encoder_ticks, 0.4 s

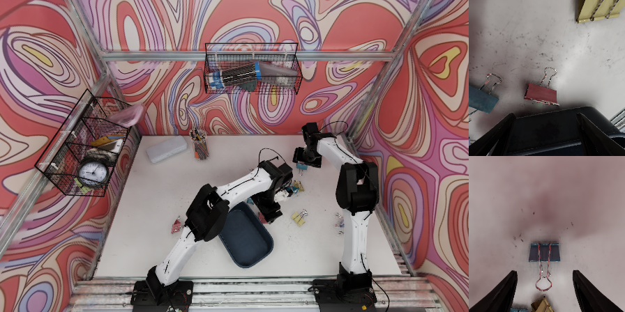R joints 6 130 108 -50 5 21, 512 -266 58, 32 -7 -95, -28 -96 -2, 71. L joints -52 135 119 -77 6 13, 262 -57 59, -11 -3 -99, -89 -44 12, 78. Camera -124 63 884, 64 0 -77, -1 -100 0
2122,3528,3276,1478,2109,2289,71,1459,3578,3404,1170,2121,2196,78

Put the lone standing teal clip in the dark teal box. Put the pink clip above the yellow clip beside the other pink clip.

2128,3541,3274,1490,2126,2295,72,1457,3583,3399,1192,2090,2193,78
